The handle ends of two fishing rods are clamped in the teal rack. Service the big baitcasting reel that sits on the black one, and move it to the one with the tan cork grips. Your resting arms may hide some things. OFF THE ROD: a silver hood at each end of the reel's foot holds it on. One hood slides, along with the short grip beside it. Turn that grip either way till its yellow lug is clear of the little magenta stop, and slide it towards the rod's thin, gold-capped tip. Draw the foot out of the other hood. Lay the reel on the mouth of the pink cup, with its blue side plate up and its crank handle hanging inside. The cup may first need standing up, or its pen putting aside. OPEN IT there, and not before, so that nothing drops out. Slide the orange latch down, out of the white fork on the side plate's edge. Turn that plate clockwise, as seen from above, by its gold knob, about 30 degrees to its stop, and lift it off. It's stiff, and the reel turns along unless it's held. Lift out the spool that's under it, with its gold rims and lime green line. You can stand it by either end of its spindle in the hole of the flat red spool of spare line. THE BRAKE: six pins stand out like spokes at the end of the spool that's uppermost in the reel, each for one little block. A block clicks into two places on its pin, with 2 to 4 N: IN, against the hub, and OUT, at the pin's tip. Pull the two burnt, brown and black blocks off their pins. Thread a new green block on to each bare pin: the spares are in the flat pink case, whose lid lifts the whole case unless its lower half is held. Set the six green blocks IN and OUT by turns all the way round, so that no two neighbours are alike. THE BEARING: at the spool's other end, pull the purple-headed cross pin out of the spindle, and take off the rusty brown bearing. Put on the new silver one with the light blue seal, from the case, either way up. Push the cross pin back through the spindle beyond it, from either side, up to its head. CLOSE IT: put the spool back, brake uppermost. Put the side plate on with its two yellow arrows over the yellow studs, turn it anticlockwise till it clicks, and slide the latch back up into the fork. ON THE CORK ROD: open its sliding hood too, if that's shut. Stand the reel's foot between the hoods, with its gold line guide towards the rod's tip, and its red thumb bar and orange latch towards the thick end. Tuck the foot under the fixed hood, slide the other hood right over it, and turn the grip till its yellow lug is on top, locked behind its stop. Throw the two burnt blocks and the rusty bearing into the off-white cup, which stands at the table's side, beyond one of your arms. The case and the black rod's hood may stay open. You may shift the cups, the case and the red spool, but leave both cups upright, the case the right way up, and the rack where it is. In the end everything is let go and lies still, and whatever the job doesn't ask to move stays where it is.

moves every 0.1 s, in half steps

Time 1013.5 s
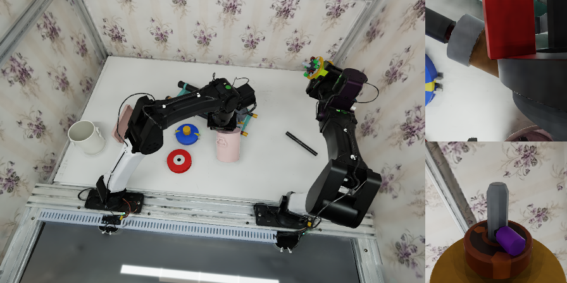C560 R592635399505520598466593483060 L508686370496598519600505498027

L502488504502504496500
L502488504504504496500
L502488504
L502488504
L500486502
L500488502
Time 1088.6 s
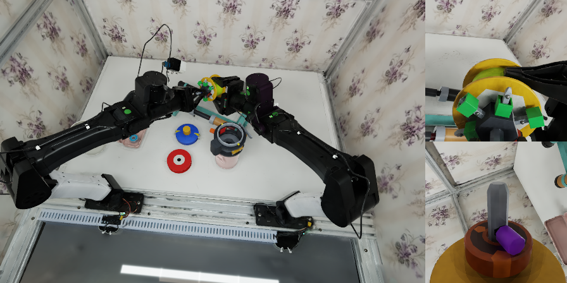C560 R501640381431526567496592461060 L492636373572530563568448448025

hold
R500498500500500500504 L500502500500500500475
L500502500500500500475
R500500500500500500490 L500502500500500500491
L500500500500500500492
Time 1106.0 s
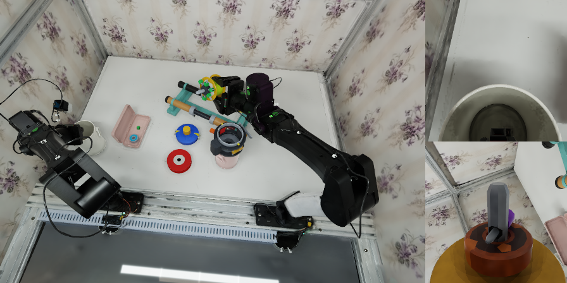C560 R501640381431526567496592461060 L379678362499570571600499503010

R500500500500500500490 L500488498
L500488500
R500500500500500500504 L500488500
L502492500
hold
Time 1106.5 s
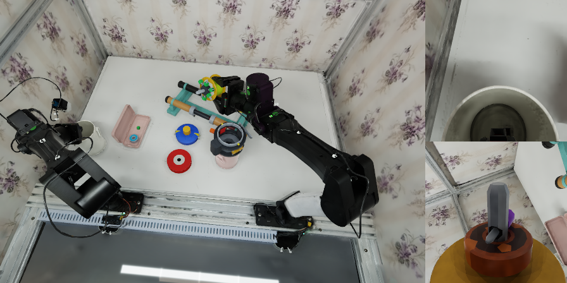C560 R501640381431526567496592461060 L379677362499571571600498503010

R500500500500500500490
hold
R500500500500500500504
hold
hold
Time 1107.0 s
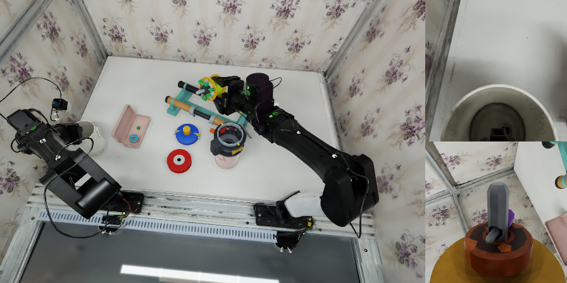C560 R501640381431526567496592461060 L380676361499571571600498503010

R500500500500500500490
L498500500500500502515
R500500500500500500504 L498500500500500502515
L498500500500500500510
hold
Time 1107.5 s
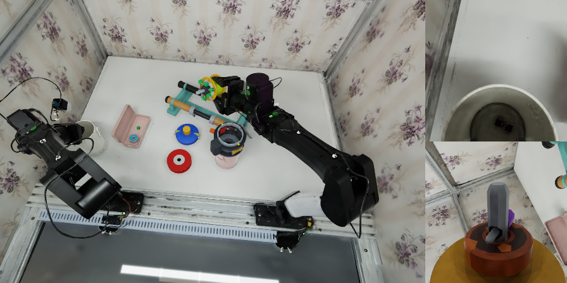C560 R501640381431526567496592461060 L379676361499571571600498503024

R500500500500500500490
hold
R500500500500500500504
hold
L511486507495510507500
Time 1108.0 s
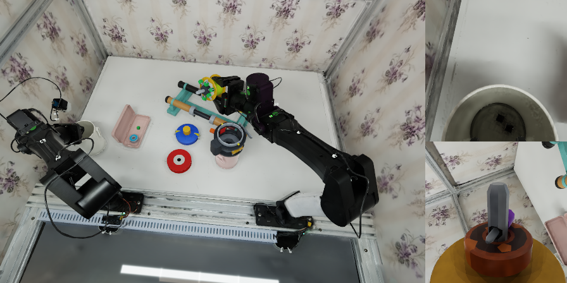C560 R501640381431526567496592461060 L379676361499571571600499503024

R500500500500500500490 L523474512489520513500
L544472520478540526500
R500500500500500500504 L562486520465556535500
L570508517456564540500
L569520509452566545500
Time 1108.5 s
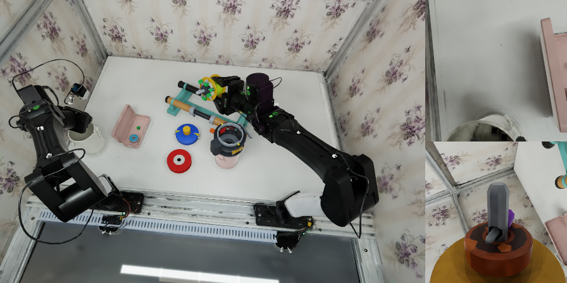C560 R501640381431526567496592461060 L390669369506579561594516470024

R500500500500500500490 L563530504450566549500
L559534504451566553500
R500500500500500500504 L555538505451568553500
L553540505453568555500
L549542505453566555500
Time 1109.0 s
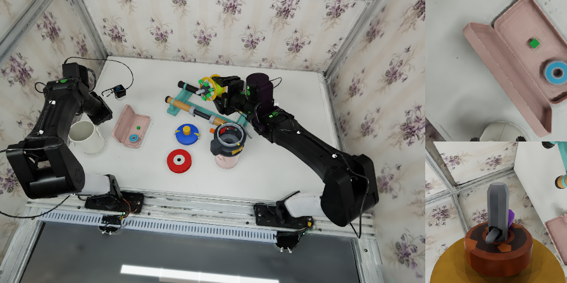C560 R501640381431526567496592461060 L406674375503594535560526425024

R500500500500500500490 L547542506455568557500
L545546508455568557500
R500500500500500500504 L543552508455568557500
L541558506455568557500
L539560506455568557500
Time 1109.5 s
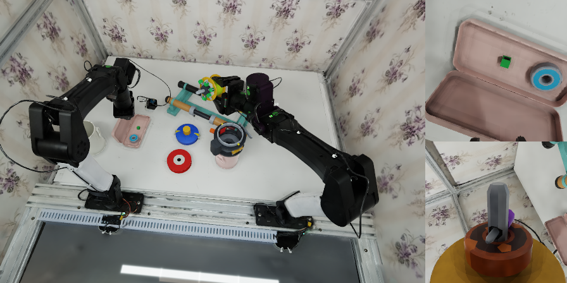C560 R501640381431526567496592461060 L420683382484598513510515402024

R500500500500500500490 L524558502464556548500
L512552499472544539500
R500500500500500500504 L495548490480526526500
L487546491488514517500
L487534489493506511500
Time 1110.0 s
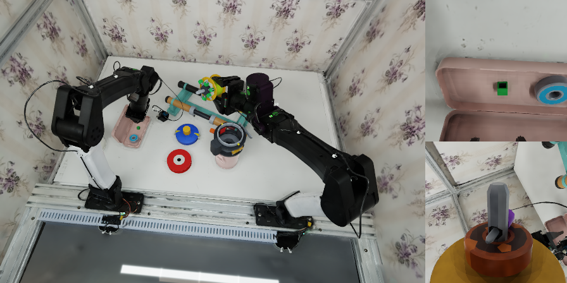C560 R501640381431526567496592461060 L424692384470595508486504401024

R500500500500500500490 L487528485493504509500
L488522481491502509500
R500500500500500500504 L488520479489502507500
L488520477489502507500
L488520477489502507500
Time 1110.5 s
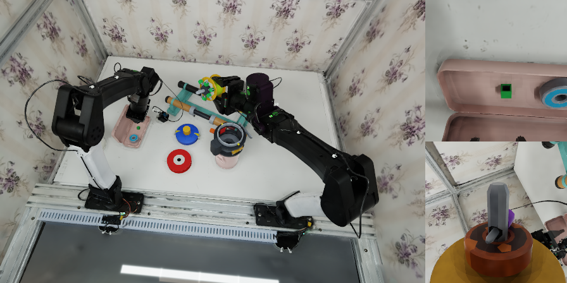C560 R501640381431526567496592461060 L424693384469595508486504401024

R500500500500500500490 L490518479489502507500
L493510485492500505500
R500500500500500500504 L495504490
L497500490
L497500492
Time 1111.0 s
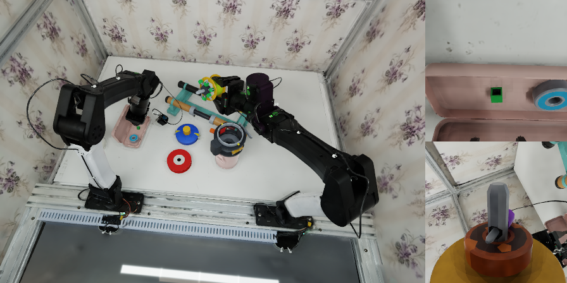C560 R501640381431526567496592461060 L423695383467594505485501401024

R500500500500500500490 L499500494
hold
R500500500500500500504
hold
hold
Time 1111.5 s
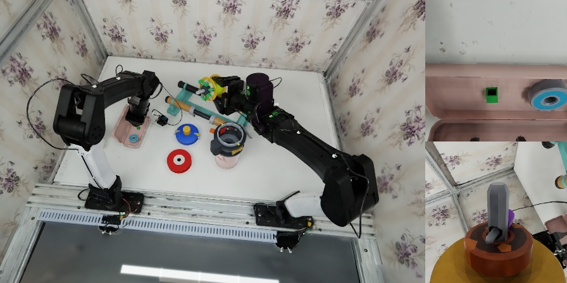C560 R501640381431526567496592461060 L423695382467594504485499401024

R500500500500500500490
L499516506500496500500
R500500500500500500504 L497534508500490500500
L497544508502490500500
L499546510504490500500
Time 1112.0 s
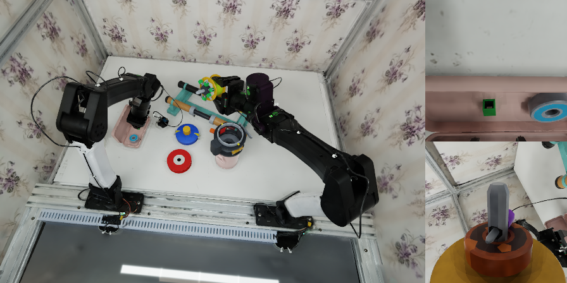C560 R501640381431526568496592461060 L422699381466594501487497401024

R500500500500500500490 L501536512506492497500
L504532518508494497500
R500500500500500500504 L504532516506496497500
L503534512506496497500
L501524512506496497500
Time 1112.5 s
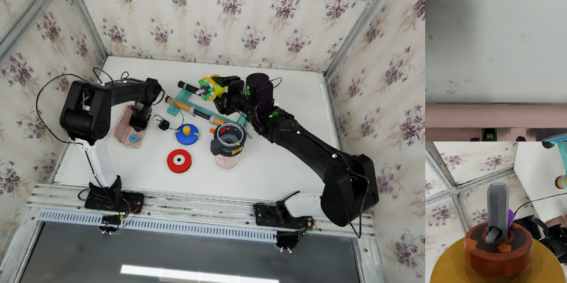C560 R501640381431526567496592461060 L423705382466594501489497401024

R500500500500500500490 L501514510506496497500
L503508512506496497500
R500500500500500500504 L501506510
L501506508
L501506508
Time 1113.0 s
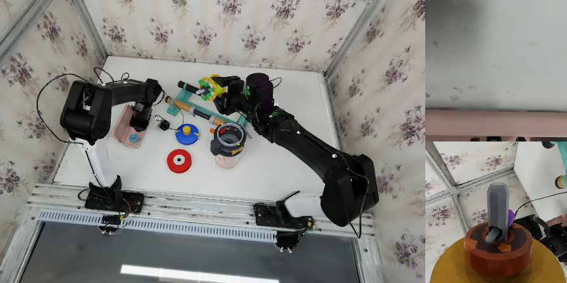C560 R501640381431526568496592461060 L423706382466594503489499401024

R500500500500500500490 L501506506
L500504504
R500500500500500500504
hold
hold
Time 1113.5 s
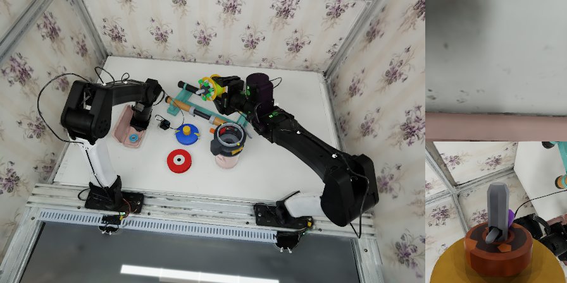C560 R501640381431526568496592461060 L423706383466594503490500400024

R502500500500500500490 L500500500500500500483
L500500498498500500483
R500500500500500500504 L500500500498500500492
hold
hold
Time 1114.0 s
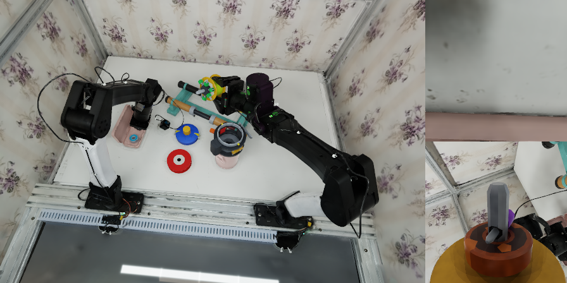C560 R501640381431526568496592461060 L423706383466594503490500400010

R500500500500500500490
hold
R500500500500500500504
hold
hold
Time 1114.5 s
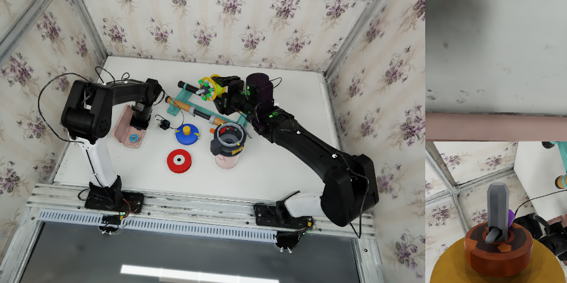C560 R501640381431526568496592461060 L423706383466594503490500400010

R500500500500500500490
R498488498511506511490 L500478498
R496474496524510522504 L500454498
R500460496535514533500 L502416500504498498500
R498432496544516542500 L504384502506496495500
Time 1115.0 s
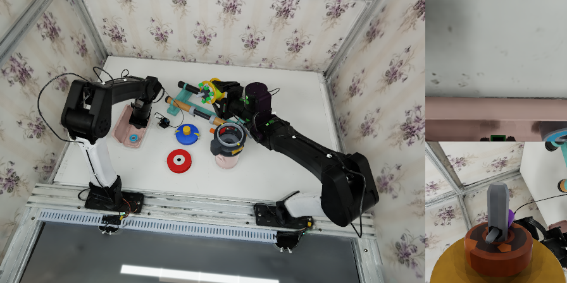C560 R501643381432517571490594468060 L423702383466594501491498400010

R502410500551518545490 L518376498518474480500
R504402502551520547490 L533380493527452467500
R504424504538514537504 L545402484532434455500
R504446502522510524500 L555418487535424446500
R506460499512506517500 L564426492536420440500
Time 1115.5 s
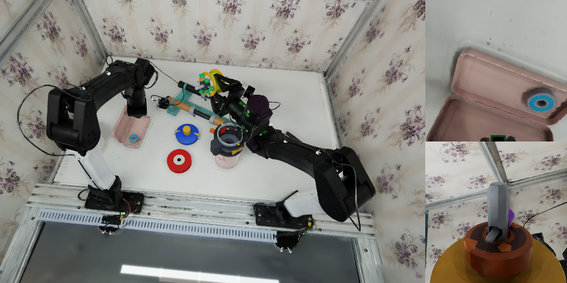C560 R501634381437488577471595491060 L428684383483598510523513404010

R504472498505504512500 L570428497536418438500
R500484498503502508500 L570430497530416433500
R498490498 L572430501527416429500
R498492498 L575428505523418423500
R498496498498500502490 L579424507522420420500
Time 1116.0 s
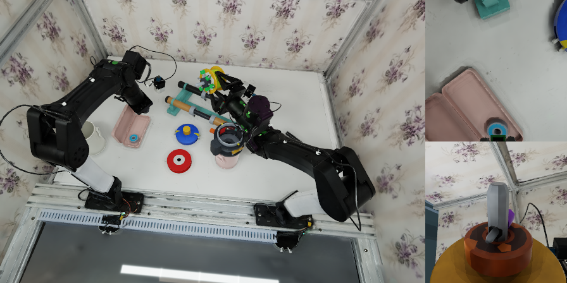C560 R501631381439484578468594494060 L439673382511597523572508431010

L581420510516424416500
R498500500500498500504 L581416510514426412500
L584412512507432409500
L583408510501436405500
L586402512495442402500
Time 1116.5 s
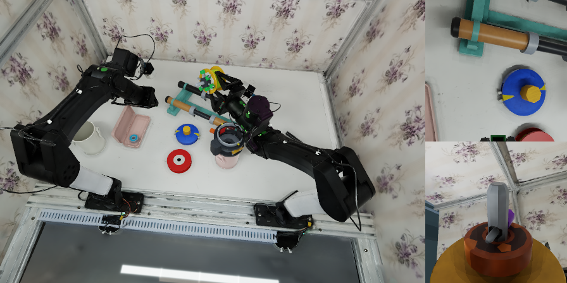C560 R501631381439484578467594493060 L450662382540584536591468472010

L586398512490446398500
R502500502500500500490 L587394510484454397500
L589388508480460397500
R500500500500500500504 L591380505474470398500
L593376501468478397500
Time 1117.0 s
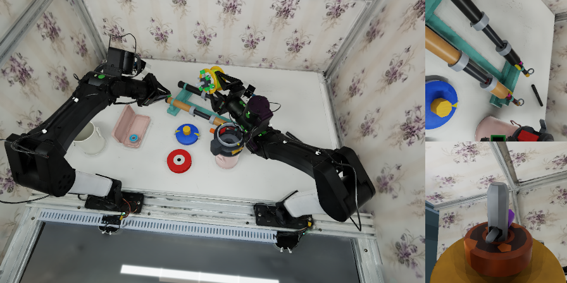C560 R501631381439484578467594493060 L464650383568560541562422511010

L590372497464486399500
R500500500500500500490 L588370494460492399500
L582384496470498414500
R500500500500500500504 L576400501477502430500
L567428508491504453500
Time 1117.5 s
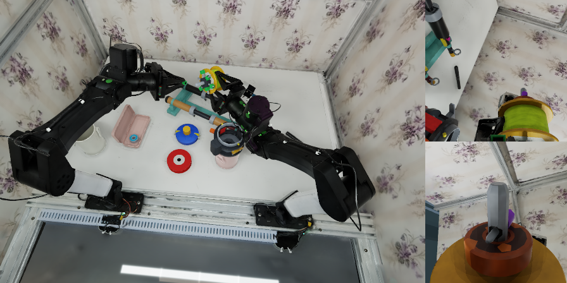C560 R501631381439484578467594493060 L478636384587533536518410539010

L559450512501504470500
R500500500500500500490 L545458504510502481500
L533456493515500487500
R500500500500500500504 L519452492519500488500
L512456495519500490500
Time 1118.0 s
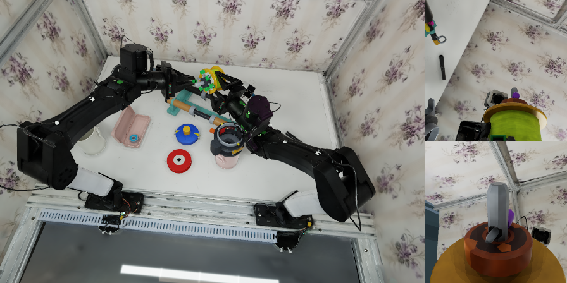C560 R501631381439484578467594493060 L485636385590528533511411544010

L506458495519500492500
R500500500500500500490 L506460495519500492500
L506460495519500492500
R500500500500500500504 L506460495519500492500
L503464494517500492500
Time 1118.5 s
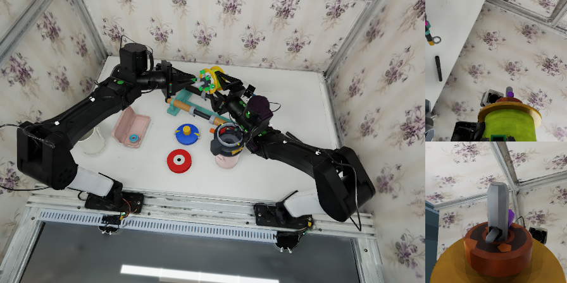C560 R501631381439484578467594493060 L485634385590526534510410542010

L501470494516500494500
R500500500500500500490 L500478496510500497500
L500490500
R500500500500500500504
hold
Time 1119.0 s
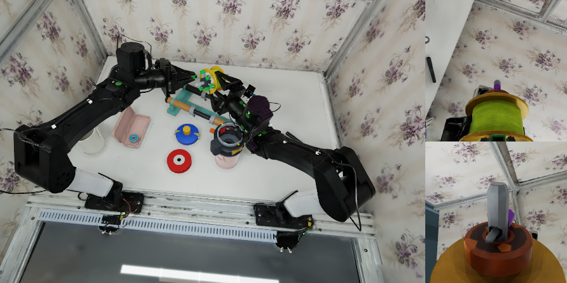C560 R501631381439484578467594493060 L486631384591522536508407537010

hold
R500500500500500500490 L502502500
L504504500
R500500500500500500504 L504504500
L502502500
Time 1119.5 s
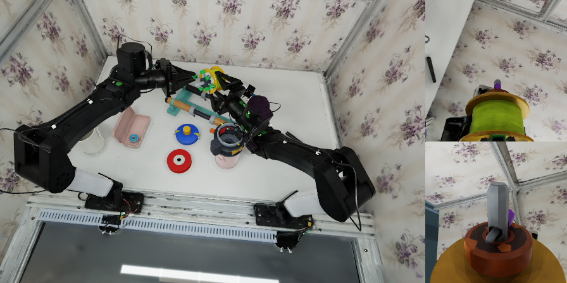C560 R501631381439484578467594493060 L486631384591522536508407537010

hold
R500500500500500500490
L502502498
R500500500500500500504 L504502498
L506502495
